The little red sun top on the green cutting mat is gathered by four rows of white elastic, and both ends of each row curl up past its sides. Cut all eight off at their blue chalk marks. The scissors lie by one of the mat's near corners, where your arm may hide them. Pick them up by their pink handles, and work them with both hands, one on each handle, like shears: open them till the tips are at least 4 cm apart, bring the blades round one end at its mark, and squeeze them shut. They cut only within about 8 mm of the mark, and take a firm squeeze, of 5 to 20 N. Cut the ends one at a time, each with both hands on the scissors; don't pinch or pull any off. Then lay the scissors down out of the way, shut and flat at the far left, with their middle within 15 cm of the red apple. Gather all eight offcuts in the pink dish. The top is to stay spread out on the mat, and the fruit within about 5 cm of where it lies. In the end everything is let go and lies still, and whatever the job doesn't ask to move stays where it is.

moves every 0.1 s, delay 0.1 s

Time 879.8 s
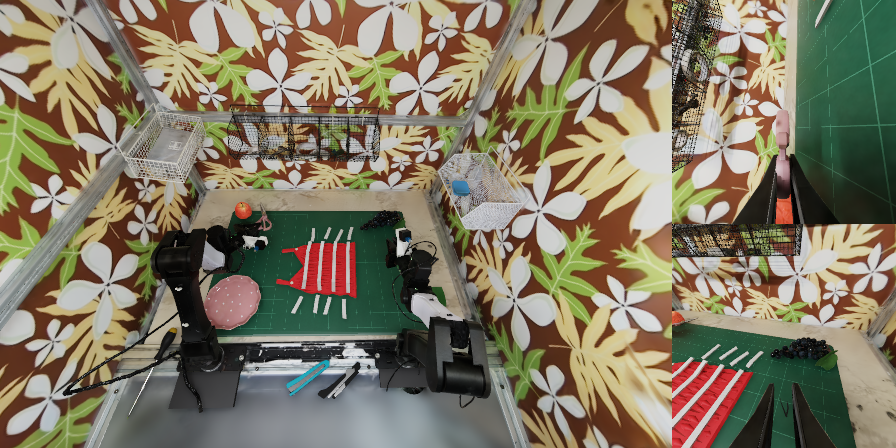C553 R548679372475521594597500526020 L421701402559517579506597476009

L498508499
L499505499
hold
hold
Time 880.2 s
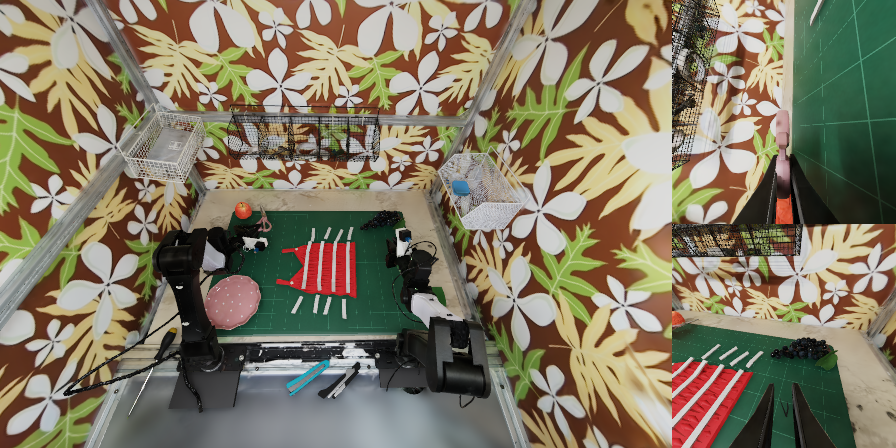C553 R548679372475521594597500526020 L421703402559517579505597476009

hold
hold
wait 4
L500508500500501504492
L500514500499501509492
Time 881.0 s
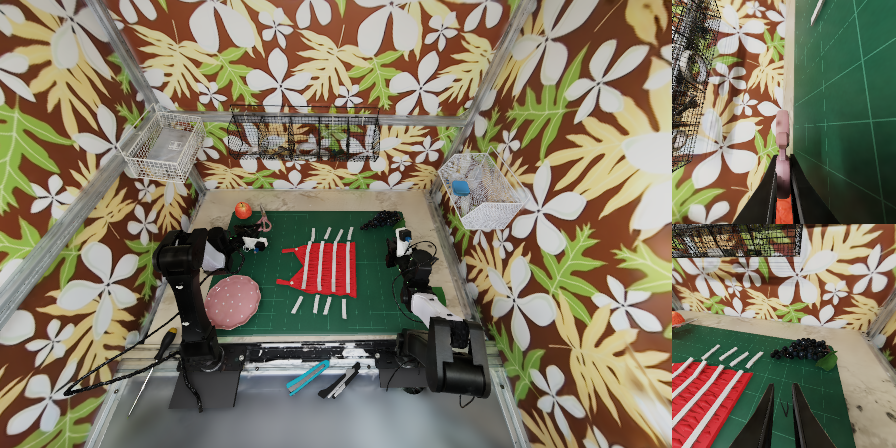C553 R549678372475521594597500526020 L421703402559516579505597477009

L500516500499502513492
L500515500498502516492
L502513503495501517524
L504509506492499518524
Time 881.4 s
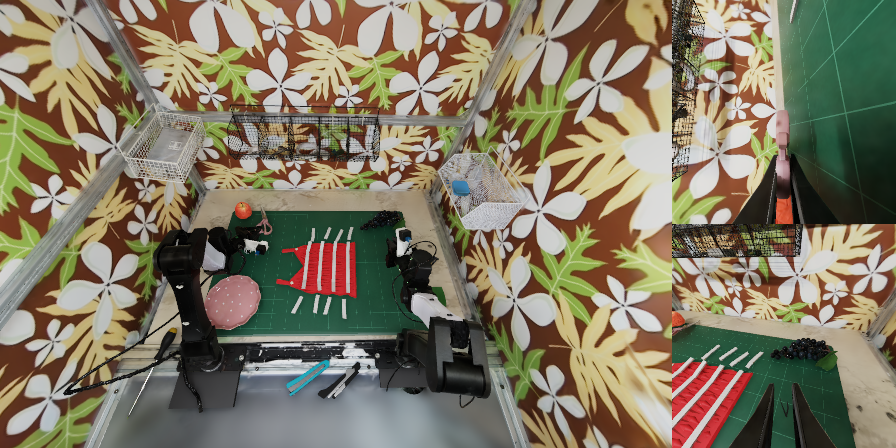C553 R549678372475521594597500526020 L421708402558524578491597477014

L505507507486496517518
L507506506482495517500
L506508504478492516500
L503511501474489516500
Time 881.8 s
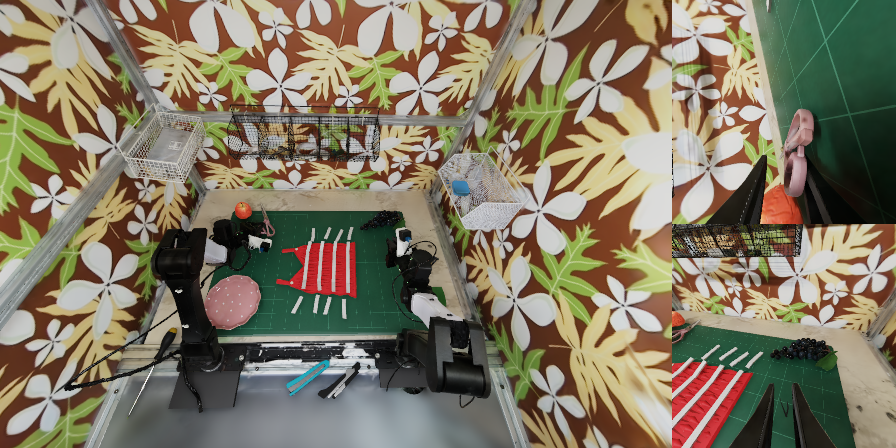C553 R549678372475521594597500526020 L423709405553538576479593469032

L499513494472487515500
L496513487471487515500
L492512478470486515500
L491511472470486514500
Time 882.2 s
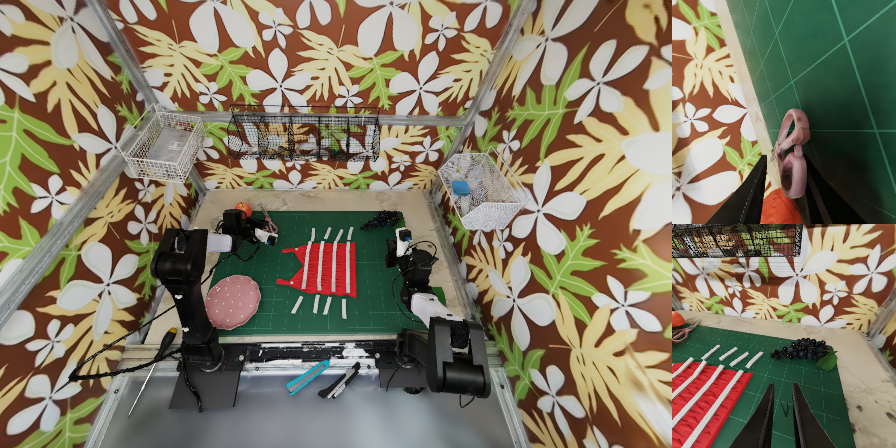C553 R549678372475521594597500526020 L425710407540559570471580448032

L491509469473486512500
L492507469476487509500
L492504471480488507500
L493500476485490506500
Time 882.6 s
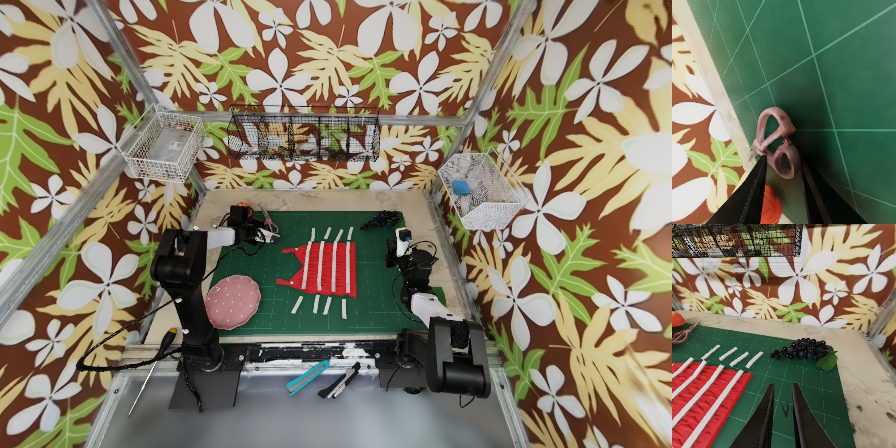C553 R549678372475521594597500526020 L423713402526578558470563428032

L494499476486490505500
L494499477487490504500
L495498477487489504500
L495498477488489504500
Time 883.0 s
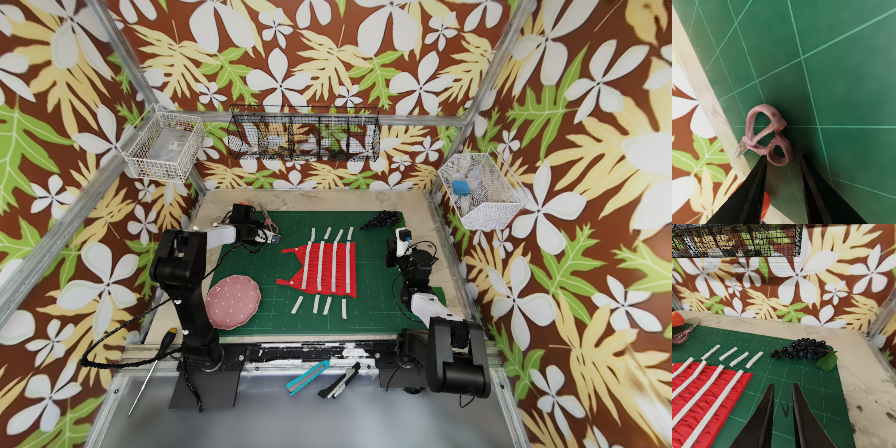C553 R549678372475521594597500526020 L422713399519583553474556422032

L496498480490492503500
L496498482492494503500
L497497485493496502500
L497497486494497502500
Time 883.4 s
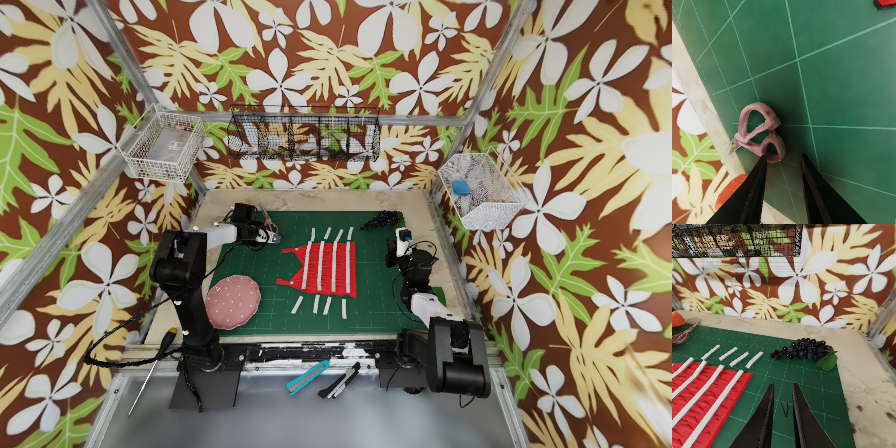C553 R549678372475521594597500526020 L422713398516585551478553418032

L498497486494497502500
L498497486495498502500
L499497488495498502500
L499497491497499501500
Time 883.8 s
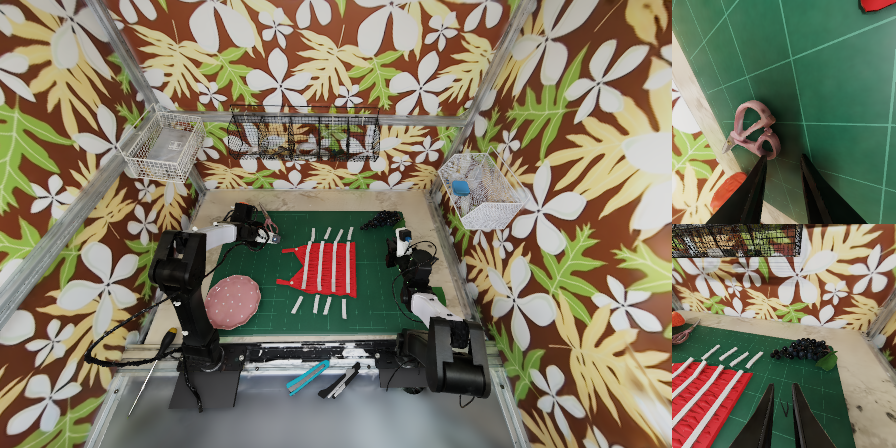C553 R549678372475521594597500526020 L422713396515586548478551416032

L499500494
L500501498
L500501499
hold
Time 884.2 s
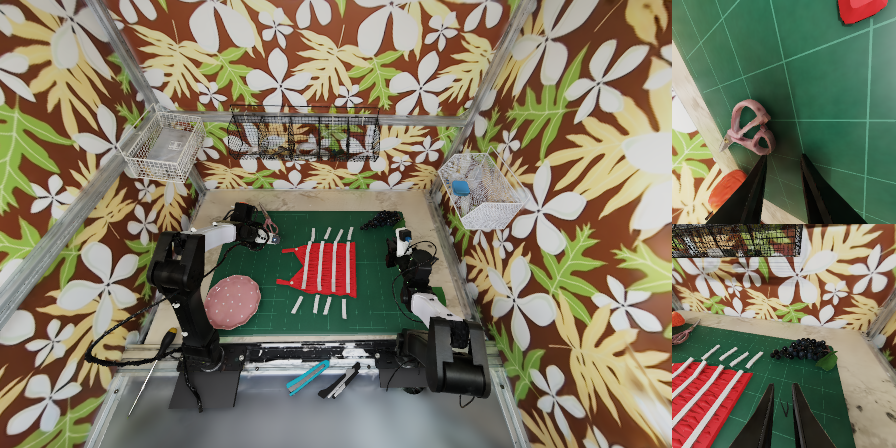C553 R549678372475521594597500526020 L421712394513587547479548415032

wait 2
L506489501499497497508
L513478501499494494508
L525471503498491491500
L535467506499489488500
